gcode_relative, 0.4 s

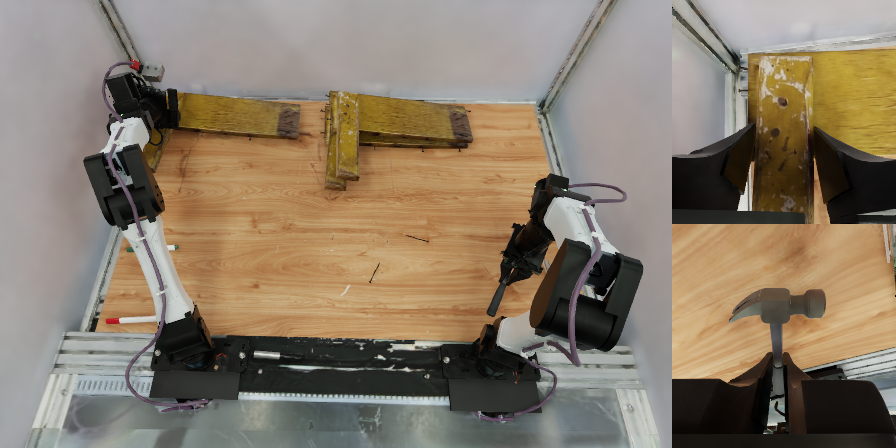R 177 -358 55, -2 0 -100, -49 -87 1, 10. L 623 496 75, 86 -2 -51, -8 -99 -8, 58. Camera -179 6 934, 48 2 -88, 3 -100 -1

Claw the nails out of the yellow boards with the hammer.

T1 G91 G1 X0.0 Y0.0 Z0.0 A0.0 B0.0 C0.0 S0.0
T2 G91 G1 X-9.6 Y0.6 Z-32.9 A0.8 B3.5 C0.3 S16.6
